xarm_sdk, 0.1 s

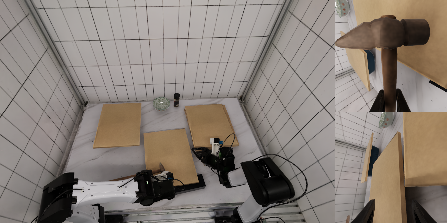R 324 -140 79, 63 70 -33, 7 -47 -88, 55. L 180 109 126, 69 17 -70, -68 -18 -71, 15. Camera -113 1 919, 65 1 -76, 2 -100 0
right.set_servo_cartesian([324.0, -139.6, 79.0, -110.5, -20.1, -34.6])
right.set_gripper_position(507)
left.set_servo_cartesian([180.2, 108.7, 126.4, -134.6, -0.2, -75.8])
left.set_gripper_position(141)

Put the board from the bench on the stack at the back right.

right.set_gripper_position(517)
left.set_servo_cartesian([181.3, 109.4, 117.3, -150.5, -1.6, -76.9])
left.set_gripper_position(0)
